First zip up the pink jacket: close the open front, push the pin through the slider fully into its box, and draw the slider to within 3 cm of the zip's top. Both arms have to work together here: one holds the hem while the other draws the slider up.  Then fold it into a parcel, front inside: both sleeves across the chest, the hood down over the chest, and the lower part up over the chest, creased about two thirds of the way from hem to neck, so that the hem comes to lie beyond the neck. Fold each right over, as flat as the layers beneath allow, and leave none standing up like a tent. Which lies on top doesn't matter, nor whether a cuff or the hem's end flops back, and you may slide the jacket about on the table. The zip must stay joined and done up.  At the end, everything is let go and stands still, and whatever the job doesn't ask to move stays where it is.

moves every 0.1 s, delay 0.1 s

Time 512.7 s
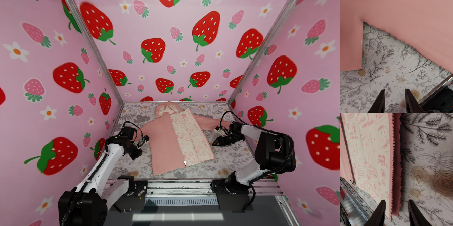C551 R586688328438578495576562520034 L452677311516598513568498427030

R487493478486495511500 L495490512504508497500
R487492479487496510500 L496491511504507497500
R488491481489497509500 L499492509503505497500
R489490483490498508500 L502493508503503497500
R490489485491499508500 L502493508503502497500
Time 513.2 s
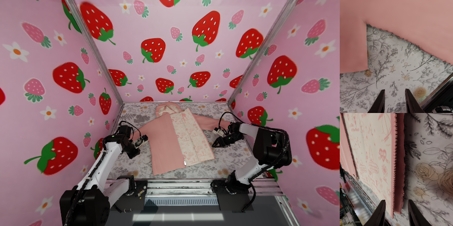C551 R585689326436576489574565519034 L450676312517598513563499422030

R490490485492499507500 L502493508503501497500
R490490486492499507500 L502493508503500497500
R491492486492499506500 L502494507502499497500
R493493488493499505500 L501496505
R495495490495500503500 L501498503
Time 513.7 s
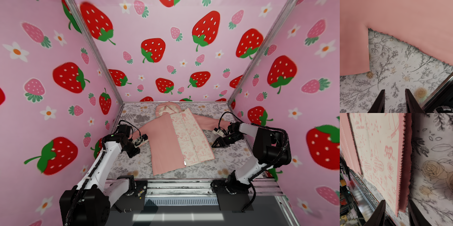C551 R583687324432572485570569517034 L450675314520597514563499422030

R497496493496500502500
R498498496
R499499498
hold
hold
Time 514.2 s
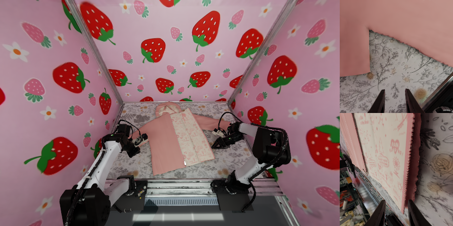C551 R582686322431570482569571515034 L451675314521597514563498422030

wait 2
R498506501
R495511501
R493516502
R492520501
R492521501500501499500
R491521502
